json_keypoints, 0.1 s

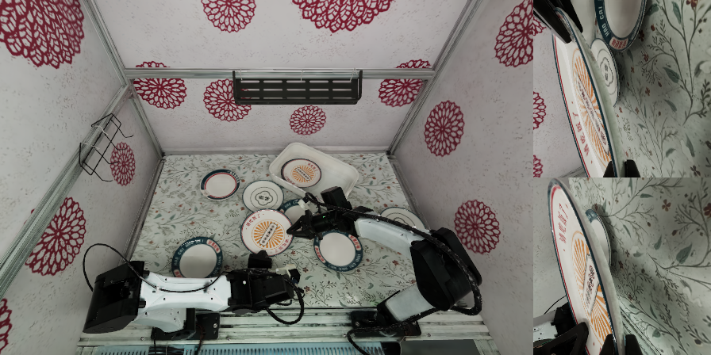R 254 -28 131, -1 86 -51, -3 -51 -86, 4. L 175 69 130, 85 -14 -50, -49 9 -86, 4. Camera -132 63 881, 64 -1 -77, -1 -100 0
{"right": {"points": [254.7, -131.1, 191.6, 254.1, -21.7, 140.9, 253.3, -33.9, 120.3]}, "left": {"points": [72.6, 85.1, 190.6, 169.0, 69.7, 119.9, 180.9, 67.5, 140.7]}}

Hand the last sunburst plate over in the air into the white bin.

{"right": {"points": [258.1, -130.0, 189.0, 259.6, -21.9, 136.0, 258.9, -32.2, 118.9]}, "left": {"points": [72.3, 84.8, 189.6, 169.0, 68.6, 119.8, 179.0, 66.5, 137.0]}}
